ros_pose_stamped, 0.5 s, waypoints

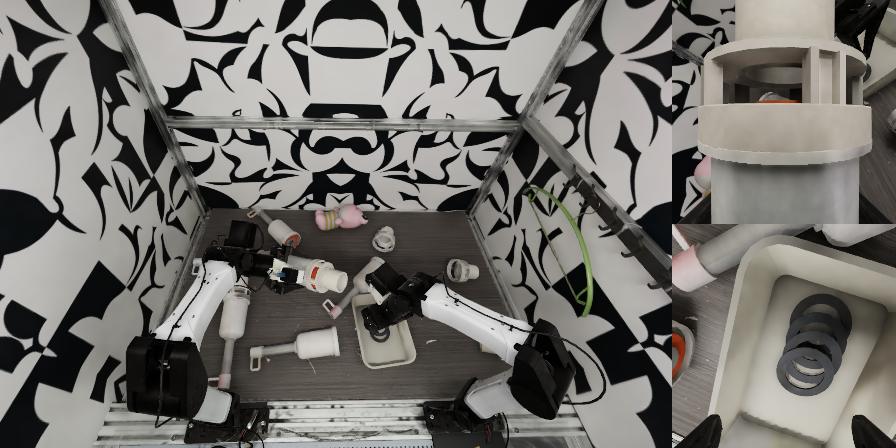R 228 -100 103, 13 16 -98, 40 -91 -9, 79. L 315 120 230, 14 -87 -48, -77 20 -60, 72. Camera -91 66 900, 65 -5 -76, -3 -100 4
right_pose: {position: {x: 0.2278, y: -0.1004, z: 0.1030}, orientation: {x: -0.974, y: -0.201, z: -0.080, w: 0.064}}
right_gripper: {position: 0.0790}
left_pose: {position: {x: 0.3151, y: 0.1196, z: 0.2303}, orientation: {x: 0.404, y: -0.758, z: 0.484, w: 0.168}}
left_gripper: {position: 0.0718}

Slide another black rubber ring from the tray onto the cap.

right_pose: {position: {x: 0.2222, y: -0.1122, z: 0.0677}, orientation: {x: -0.987, y: -0.153, z: -0.048, w: 0.016}}
right_gripper: {position: 0.0797}
left_pose: {position: {x: 0.3114, y: 0.1181, z: 0.2332}, orientation: {x: 0.398, y: -0.756, z: 0.489, w: 0.176}}
left_gripper: {position: 0.0574}
